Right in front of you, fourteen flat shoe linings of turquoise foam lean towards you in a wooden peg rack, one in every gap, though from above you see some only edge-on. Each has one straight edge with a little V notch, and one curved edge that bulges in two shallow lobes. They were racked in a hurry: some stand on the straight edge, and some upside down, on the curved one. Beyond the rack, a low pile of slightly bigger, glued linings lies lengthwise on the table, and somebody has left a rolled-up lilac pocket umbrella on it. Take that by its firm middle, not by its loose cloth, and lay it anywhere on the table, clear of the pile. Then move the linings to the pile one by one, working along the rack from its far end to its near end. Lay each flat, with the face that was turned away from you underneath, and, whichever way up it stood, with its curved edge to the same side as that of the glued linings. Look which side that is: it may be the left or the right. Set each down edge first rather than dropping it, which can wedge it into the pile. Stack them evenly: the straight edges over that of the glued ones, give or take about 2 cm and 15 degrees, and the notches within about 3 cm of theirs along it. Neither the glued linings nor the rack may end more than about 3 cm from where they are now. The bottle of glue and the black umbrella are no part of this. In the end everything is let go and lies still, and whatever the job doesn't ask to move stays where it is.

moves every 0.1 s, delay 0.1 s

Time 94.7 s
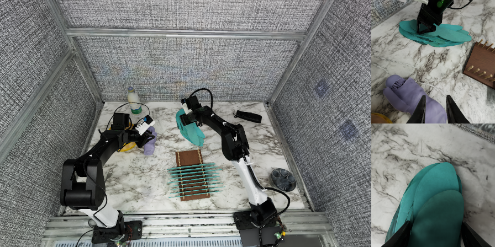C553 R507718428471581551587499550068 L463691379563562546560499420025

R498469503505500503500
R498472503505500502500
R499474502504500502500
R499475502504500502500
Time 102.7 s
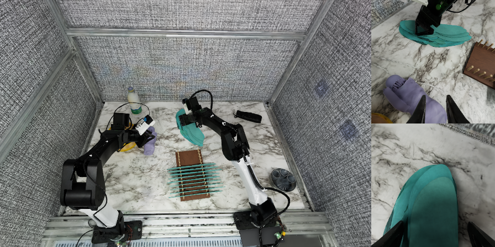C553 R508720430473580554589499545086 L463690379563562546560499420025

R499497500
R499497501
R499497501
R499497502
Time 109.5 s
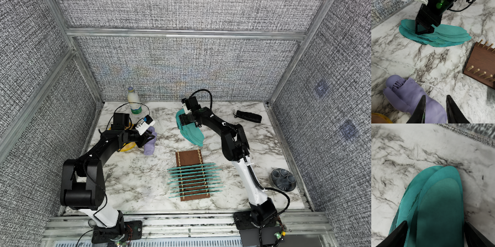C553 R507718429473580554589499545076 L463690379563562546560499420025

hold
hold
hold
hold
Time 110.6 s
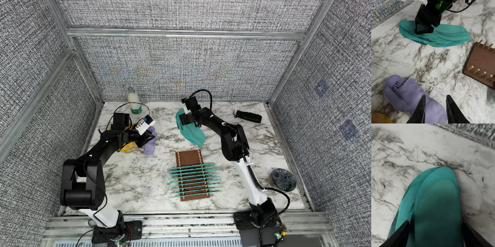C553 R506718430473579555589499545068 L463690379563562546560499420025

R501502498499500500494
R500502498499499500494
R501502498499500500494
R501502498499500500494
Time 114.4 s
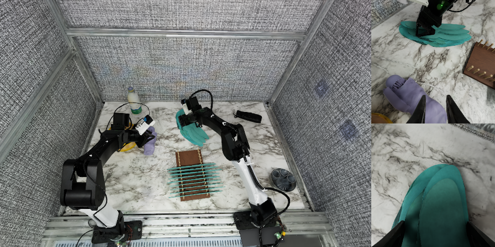C553 R506719428469580551587502550082 L463690379563562546560499420025

R500500502
R500500502
R499491503503500501500
R498482504504501502500
R498472504505501502500
R498461504506500503500
R498462504506500503500
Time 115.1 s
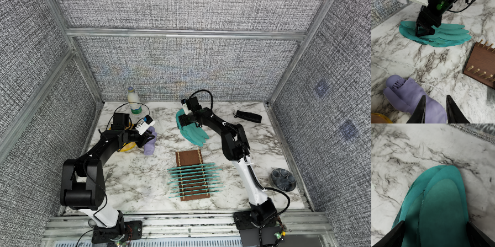C553 R506719429468579552587502550082 L463690379563562546560499420025

R498462504506500503500
R498463504506501503500
R498464504506501503500
R498464504506501503500
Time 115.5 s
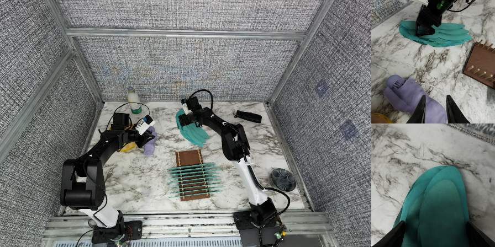C553 R506718429468579552587502550082 L463690379563562546560499420025

R498466505506501502500
R498476504504500502500
R499490502
hold
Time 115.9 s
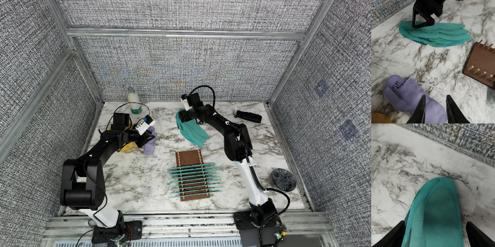C553 R505709430466575556587502550082 L463690379563562546560499420025

R500504501
R500504501
R500503501
R500503501
R500504501
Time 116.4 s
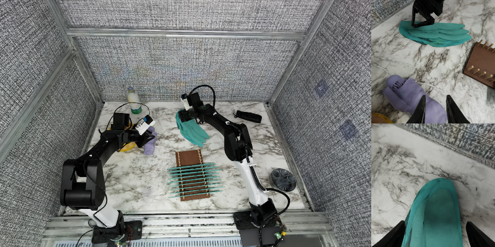C553 R505708430466575556587502550082 L463690379563562546560499420025

R500506500
R500506500
R501507500
R501507500
R501507500
R501507500
R504508496496497499507
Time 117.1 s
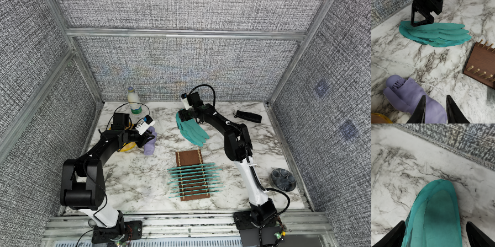C553 R505708430466575557587502550082 L463690379563562546560499420025

R508508493493493499507
R511507489490490499500
R513505487488487500500
R512508485488486500500
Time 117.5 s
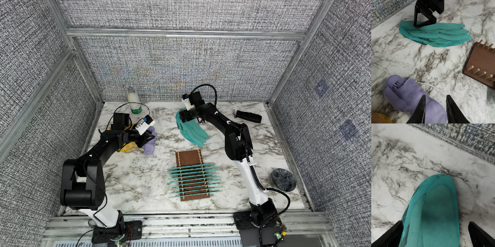C553 R508709429463579550584504555088 L463690379563562546560499420025

R509512482487485499500
R504518482489488499500
R500521483492491500500
R498517485494494500500
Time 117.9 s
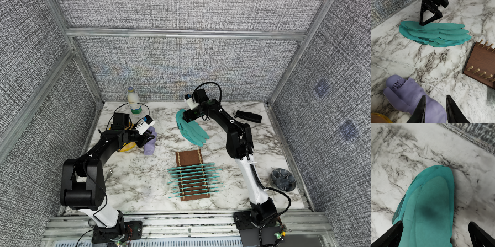C553 R511712427460583540578508562088 L463690379563562546560499420025

R498516489496496500500
R497511493498497501500
R497513494498497501500
R497514495498497501500
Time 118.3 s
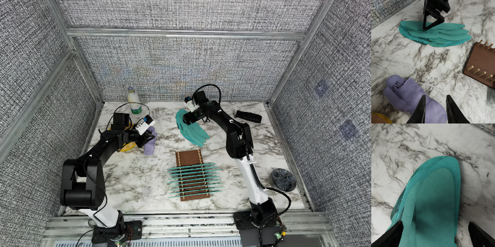C553 R512715425460584537578510562088 L463690379563562546560499420025

R496513496499497502500
R497515496
R497515495
R497511496
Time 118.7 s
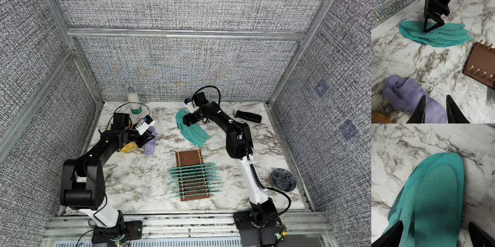C553 R511718425460584536577510563088 L463690379563562546560499420025

R497507497
R497507497
R498508496
R499507496
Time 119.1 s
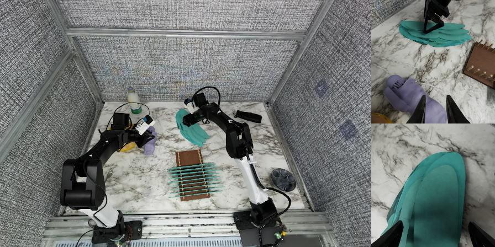C553 R511718425458583536576510564088 L463690379563562546560499420025

R499505497
R500502499
hold
hold
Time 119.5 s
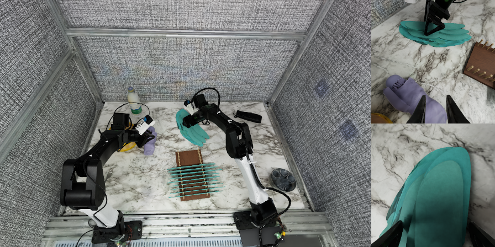C553 R511720424458584535576512564088 L463690379563562546560499420025

hold
hold
R500500500
R501501500
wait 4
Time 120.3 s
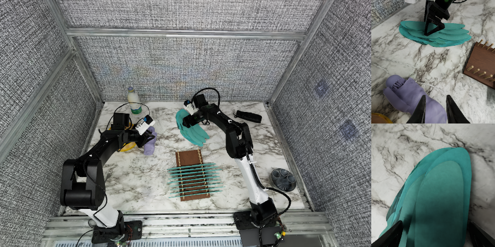C553 R511720424458584535576512565088 L463690379563562546560499420025

hold
hold
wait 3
R500499501500501500495
R500499501500501500495
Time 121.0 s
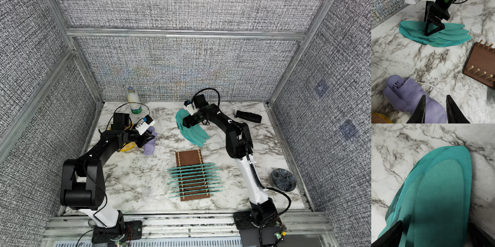C553 R511720424458584535576512564087 L463690379563562546560499420025

R500498501500501500494
R500499501500500500494
R500499501500500499494
R500498501500500499494
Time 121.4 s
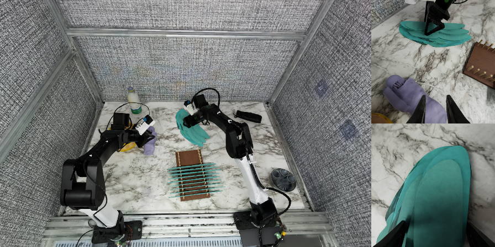C553 R511720424458584535576512564078 L463690379563562546560499420025

R500498501500501500494
R500500500500501500494
R500501500500500499494
R500501500500500499494
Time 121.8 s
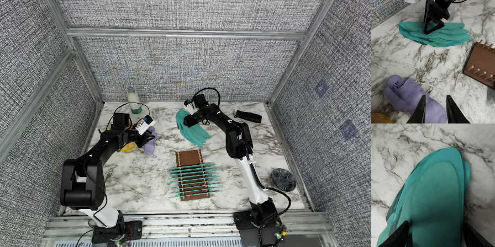C553 R511720425458584535576511564070 L463690379563562546560499420026

R500501499500500499494
R500501499500500500494
R500501499500500500494
R499501499500500500494
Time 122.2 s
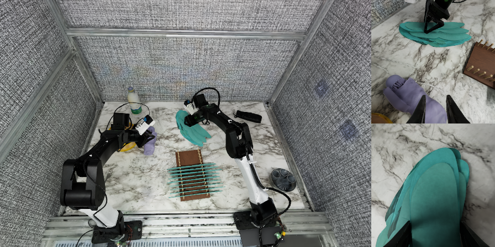C553 R511720425458584535576511564064 L463690379563562546560499420026

R499501499500500500495
R499501499500500500495
R499501499500500500507
hold
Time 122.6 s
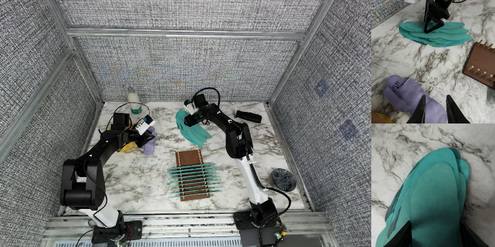C553 R511720425458584535576511564064 L463690379563562546560499420026

hold
hold
hold
hold
